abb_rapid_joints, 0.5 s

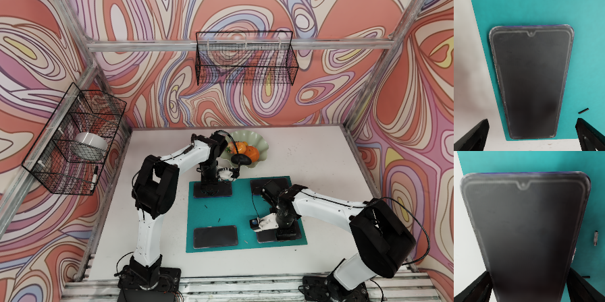R joints 42 92 51 -50 0 -57, 184 -140 31, -2 -2 -100, 99 15 -2, 76. L joints -25 119 92 -63 0 59, 354 134 49, -2 1 -100, -99 -11 1, 91. Camera -130 32 888, 62 4 -78, 6 -100 -1
T_ROB_R: MoveAbsJ [42.3,92.4,50.9,-50.1,0.4,-56.6], vmax, fine, tool0;
T_ROB_R: g_MoveTo 76.0;
T_ROB_L: MoveAbsJ [-25.4,119.4,92.0,-63.0,-0.2,58.7], vmax, fine, tool0;
T_ROB_L: g_MoveTo 90.7;

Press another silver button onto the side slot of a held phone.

T_ROB_R: MoveAbsJ [42.2,94.1,48.8,-46.3,0.2,-57.2], vmax, fine, tool0;
T_ROB_R: g_MoveTo 60.9;
T_ROB_L: g_MoveTo 91.7;
